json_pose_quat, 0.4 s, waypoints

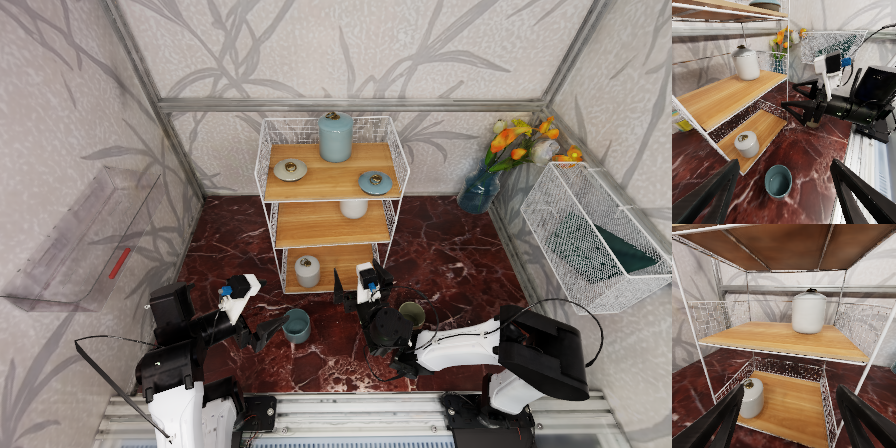R 266 12 240, 96 26 6, 26 -97 2, 94. L 163 195 284, 56 -78 -28, -82 -58 -1, 94. Camera -118 66 880, 63 -1 -77, -1 -100 1
{"right": {"position": [0.266, 0.012, 0.240], "rotation": [0.086, -0.678, -0.097, -0.724], "gripper": 0.094}, "left": {"position": [0.163, 0.195, 0.284], "rotation": [0.274, 0.710, -0.369, 0.534], "gripper": 0.094}}

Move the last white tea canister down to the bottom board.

{"right": {"position": [0.337, 0.001, 0.315], "rotation": [0.014, -0.587, -0.012, -0.809], "gripper": 0.095}, "left": {"position": [0.162, 0.195, 0.284], "rotation": [0.275, 0.709, -0.369, 0.534], "gripper": 0.095}}
